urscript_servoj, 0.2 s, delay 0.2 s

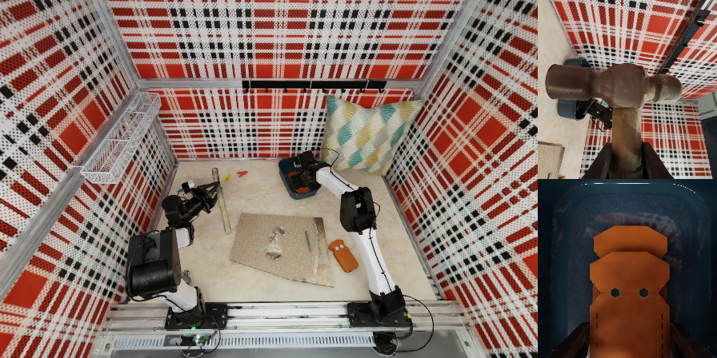R joints 20 148 129 -42 1 1, 574 -98 23, 44 15 -88, 31 -95 0, 64. L joints 14 90 31 61 53 -95, 394 258 222, 76 -65 2, 4 7 100, 21. Camera -123 75 884, 64 -1 -76, -1 -100 1
servoj([0.3539, 2.5916, 2.2478, -0.7399, 0.0137, 0.0218]) # right
rq_move(67) # right
servoj([0.2368, 1.5775, 0.5383, 1.0627, 0.9325, -1.6602]) # left
rq_move(192) # left

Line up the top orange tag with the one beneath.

servoj([0.3528, 2.5731, 2.2404, -0.7420, 0.0170, 0.0241]) # right
rq_move(82) # right
rq_move(255) # left
